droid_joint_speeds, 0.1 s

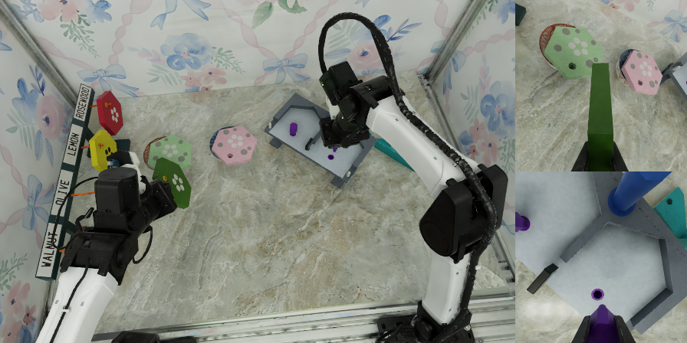R joints 20 118 111 -68 7 15, 437 -170 153, 27 -3 -96, 5 -100 4, 19. L joints -9 62 50 -30 2 -31, 323 240 204, 72 -18 -67, 15 -90 40, 15. Camera 3 52 853, 47 -2 -88, -9 -100 -2

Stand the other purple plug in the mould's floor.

[0.02, 0.03, -0.02, 0.01, 0.00, 0.00, 1.00, 0.50, 0.20, 0.18, -0.25, 0.17, 0.62, 1.00]
